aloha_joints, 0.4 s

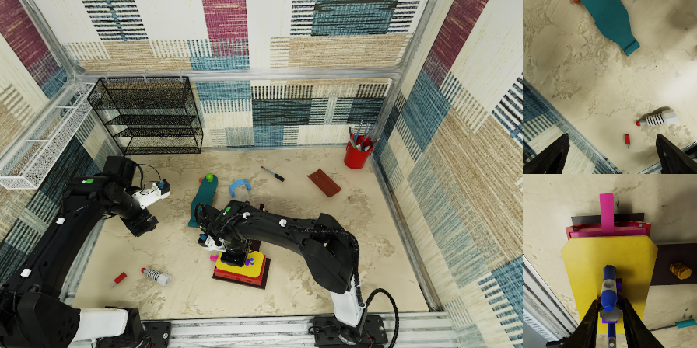R joints 60 110 88 -68 1 -15, 189 7 97, 0 1 -100, 96 -28 0, 26. L joints -5 77 76 -71 -2 46, 282 283 208, 29 0 -96, -74 -63 -23, 88. Camera -122 -65 881, 63 0 -77, -3 -100 -2
[-0.092, 1.347, 1.327, -1.245, -0.032, 0.805, 0.94, 1.041, 1.917, 1.543, -1.179, 0.010, -0.261, 0.28]

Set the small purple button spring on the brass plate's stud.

[-0.092, 1.347, 1.327, -1.245, -0.032, 0.805, 0.93, 1.039, 1.911, 1.547, -1.183, 0.003, -0.258, 0.45]
